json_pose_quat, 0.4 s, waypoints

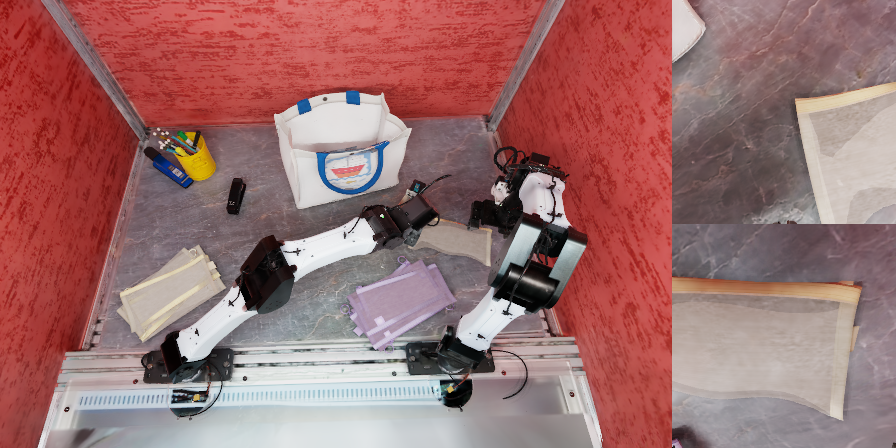R 295 -436 98, 6 8 -99, -24 -97 -9, 91. L 331 -227 90, 56 -31 -77, -49 -87 0, 3. Camera -115 -40 934, 47 -1 -88, -3 -100 -1
{"right": {"position": [0.295, -0.436, 0.098], "rotation": [0.044, -0.991, 0.122, -0.027], "gripper": 0.091}, "left": {"position": [0.331, -0.227, 0.090], "rotation": [0.085, 0.910, -0.238, 0.330], "gripper": 0.003}}

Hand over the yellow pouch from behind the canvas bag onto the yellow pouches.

{"right": {"position": [0.287, -0.434, 0.021], "rotation": [0.042, -0.989, 0.139, -0.032], "gripper": 0.092}, "left": {"position": [0.339, -0.241, 0.014], "rotation": [0.087, 0.909, -0.252, 0.320]}}
